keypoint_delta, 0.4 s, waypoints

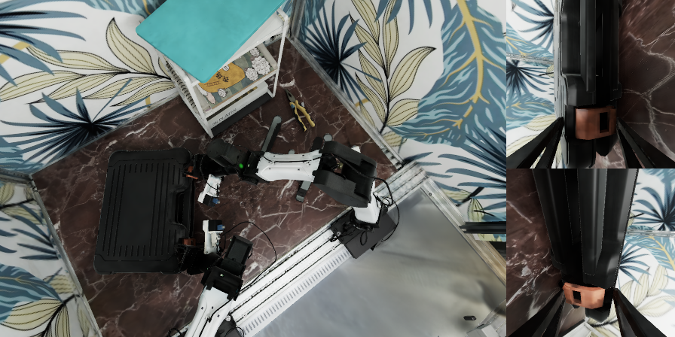R -179 734 179, -86 51 -3, -51 -86 0, 66. L -177 732 -49, -75 54 38, 59 81 1, 69. Camera 814, 2 97 25, 100 -2 0

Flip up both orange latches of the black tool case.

R493476498588545504544597503 L481477501599533499555597501
